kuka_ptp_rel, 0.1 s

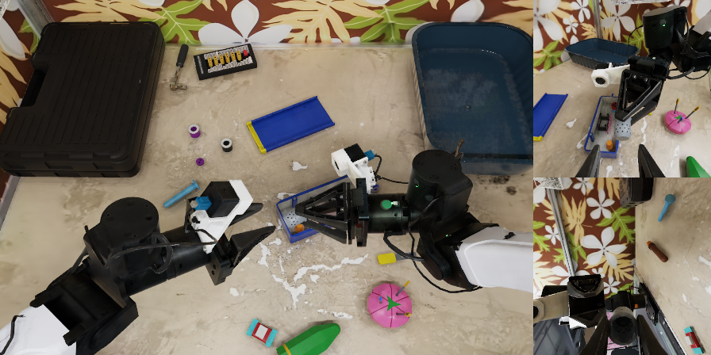R joints 28 96 32 50 -60 80, 254 -4 149, 2 99 -13, -5 -13 -99, 26. L joints -36 56 22 17 23 6, 229 58 187, 48 -83 -28, -86 -50 1, 34. Camera 18 24 703, 47 5 -88, 3 -100 -4

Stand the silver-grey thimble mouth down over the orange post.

R: PTP_REL {A1 -0.12, A2 0.60, A3 0.07, A4 2.24, A5 -0.13, A6 1.93}
R: GRIP(20.0)
L: PTP_REL {A1 -0.06, A2 0.13, A3 0.05, A4 0.19, A5 -0.09, A6 -0.01}
L: GRIP(33.3)
